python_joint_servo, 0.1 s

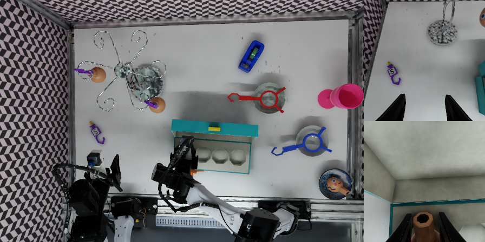R joints 68 122 90 -43 39 69, 262 79 57, 65 -5 -76, -10 -99 -2, 34. L joints 10 43 52 -53 7 7, 233 326 220, 70 0 -71, 0 -100 0, 48. Camera 377 -4 1071, -2 10 -99, -1 -100 -10
right.servo_j([1.187, 2.130, 1.576, -0.743, 0.674, 1.199])
right.gripper.move(0.034)
left.servo_j([0.176, 0.753, 0.908, -0.932, 0.120, 0.125])
left.gripper.move(0.048)

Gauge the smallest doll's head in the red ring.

right.servo_j([1.196, 2.121, 1.570, -0.749, 0.668, 1.191])
right.gripper.move(0.033)
left.servo_j([0.176, 0.753, 0.908, -0.930, 0.120, 0.125])
left.gripper.move(0.049)
